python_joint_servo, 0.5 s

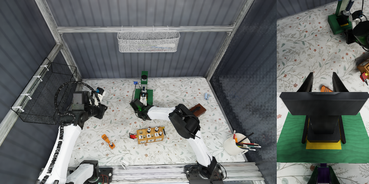R joints 46 131 87 -9 38 39, 442 13 31, 77 -8 -63, -11 -99 0, 18. L joints -3 61 63 -48 15 16, 295 248 244, 64 -29 -71, -41 -91 0, 31. Camera -122 54 880, 63 -1 -77, -2 -100 -1
right.servo_j([0.809, 2.282, 1.518, -0.151, 0.665, 0.683])
right.gripper.move(0.018)
left.servo_j([-0.050, 1.065, 1.095, -0.839, 0.256, 0.274])
left.gripper.move(0.031)

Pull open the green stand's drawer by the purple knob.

right.servo_j([0.857, 2.217, 1.525, -0.374, 0.604, 0.803])
right.gripper.move(0.014)
left.gripper.move(0.032)
